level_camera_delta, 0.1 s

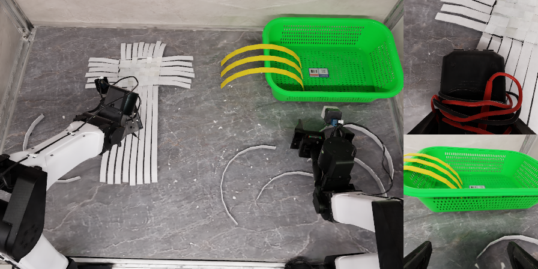R 310 777 367, 14 36 92, 99 -7 -12, 88. L -225 811 399, -20 82 54, 94 1 34, 71. Camera 859, 1 92 40, 100 -1 0

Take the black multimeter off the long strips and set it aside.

L502490502501502499459
